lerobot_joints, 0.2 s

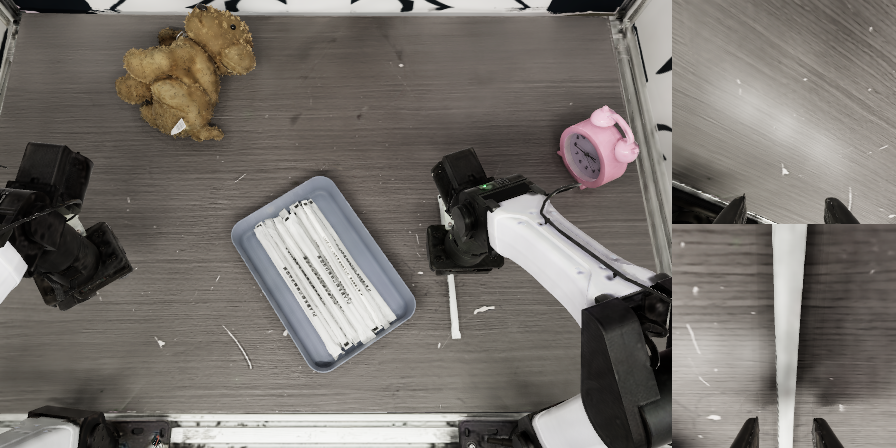R joints 19 99 57 -48 -1 17, 266 -211 25, -1 0 -100, 4 -100 0, 27. L joints -5 79 61 -70 -1 -39, 216 282 121, -2 0 -100, 55 -84 -1, 40. Camera 52 -29 843, 32 0 -95, 0 -100 0
{"right_j1.pos": 19.5, "right_j2.pos": 98.8, "right_j3.pos": 57.1, "right_j4.pos": -48.4, "right_j5.pos": -0.8, "right_j6.pos": 17.0, "right_grip.pos": 32, "left_j1.pos": -5.0, "left_j2.pos": 78.6, "left_j3.pos": 60.7, "left_j4.pos": -70.4, "left_j5.pos": -0.7, "left_j6.pos": -38.5, "left_grip.pos": 48}

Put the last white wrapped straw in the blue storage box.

{"right_j1.pos": 19.6, "right_j2.pos": 100.8, "right_j3.pos": 56.1, "right_j4.pos": -45.6, "right_j5.pos": -0.8, "right_j6.pos": 18.2, "right_grip.pos": 32, "left_j1.pos": -5.0, "left_j2.pos": 78.6, "left_j3.pos": 60.7, "left_j4.pos": -70.4, "left_j5.pos": -0.7, "left_j6.pos": -38.5, "left_grip.pos": 48}
